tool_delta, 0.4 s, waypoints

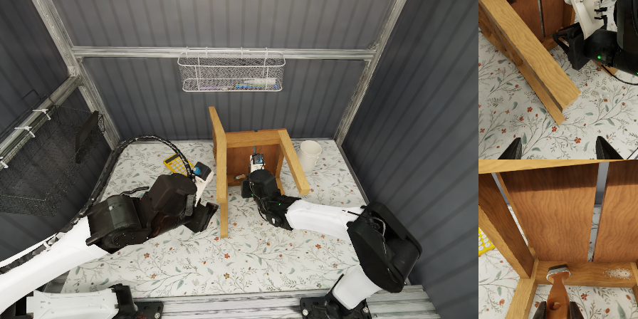R 48 630 511, -24 38 89, 97 11 22, 18. L -82 514 324, 42 64 64, 84 0 -54, 58. Camera 805, 1 73 68, 100 -2 0

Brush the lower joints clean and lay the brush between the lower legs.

R493513456494495499482 L500500500500500500499
